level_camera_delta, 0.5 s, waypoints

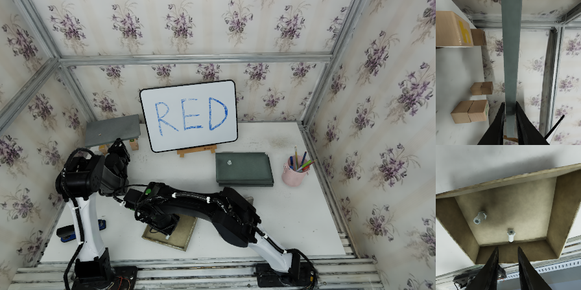R -184 804 289, -2 100 0, 91 2 -42, 26. L -447 756 666, -27 -5 96, 2 -100 -5, 13. Camera 863, 0 76 65, 100 0 0

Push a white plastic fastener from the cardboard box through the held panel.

R500530503501501499499 L500500500500500500487
